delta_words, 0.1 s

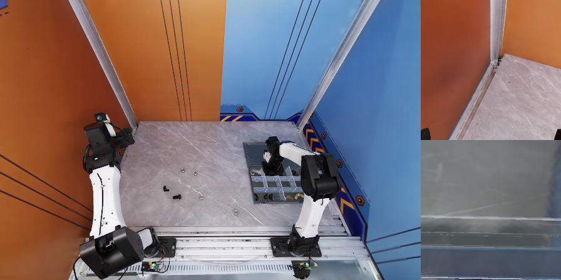R 321 855 468, 0 100 -2, 100 0 4, 23. L -401 536 481, -35 43 84, 92 1 38, 95. Camera 875, 0 76 65, 100 0 0

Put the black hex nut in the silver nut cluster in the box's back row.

R up 1 tipaway 0 open 11 L right 0 tipaway 0
